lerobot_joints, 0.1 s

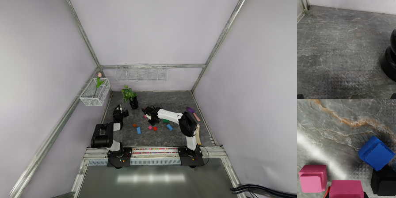R joints 52 116 87 -55 2 5, 256 10 58, 9 7 -99, 72 -69 2, 30. L joints 3 86 22 38 -5 -3, 383 338 93, 89 13 -44, 16 -99 3, 94. Camera -117 55 900, 63 0 -78, -1 -100 0
{"right_j1.pos": 51.6, "right_j2.pos": 115.9, "right_j3.pos": 87.2, "right_j4.pos": -55.1, "right_j5.pos": 1.7, "right_j6.pos": 4.7, "right_grip.pos": 32, "left_j1.pos": 2.9, "left_j2.pos": 86.2, "left_j3.pos": 22.4, "left_j4.pos": 38.3, "left_j5.pos": -5.1, "left_j6.pos": -3.2, "left_grip.pos": 100}

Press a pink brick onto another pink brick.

{"right_j1.pos": 54.5, "right_j2.pos": 113.7, "right_j3.pos": 86.6, "right_j4.pos": -54.6, "right_j5.pos": 1.6, "right_j6.pos": 6.4, "right_grip.pos": 18, "left_j1.pos": 2.9, "left_j2.pos": 86.2, "left_j3.pos": 22.4, "left_j4.pos": 38.3, "left_j5.pos": -5.1, "left_j6.pos": -3.2, "left_grip.pos": 100}
